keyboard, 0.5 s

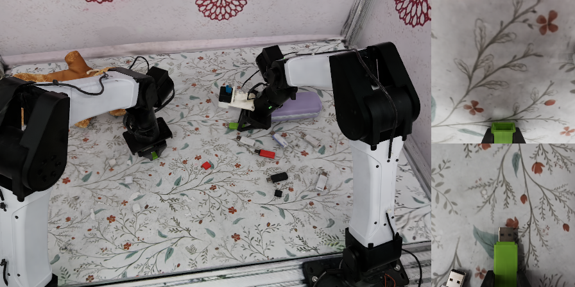R 74 677 543, -49 87 6, 12 0 99, 17. L -157 675 444, 1 100 1, 87 -1 50, 17. Camera 691, 0 82 58, 100 0 0

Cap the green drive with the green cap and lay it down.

R> a2 r27 s3 e2 j1 x17 L> d1 r28 i1 e2 l2 x17
